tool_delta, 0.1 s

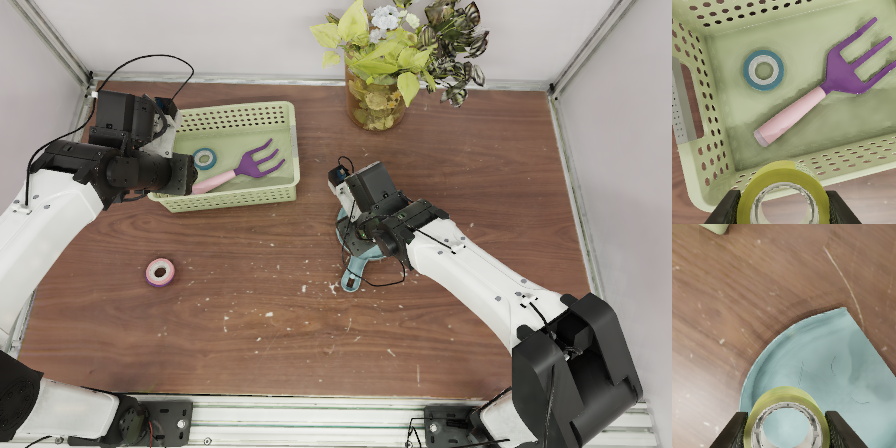R 45 706 286, -24 89 38, 83 -1 55, 41. L -276 627 354, 5 88 47, 99 0 -11, 48. Camera 777, 1 93 38, 100 -1 0

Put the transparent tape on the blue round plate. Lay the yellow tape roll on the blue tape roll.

R498512487502505498459 L536489518504503491456
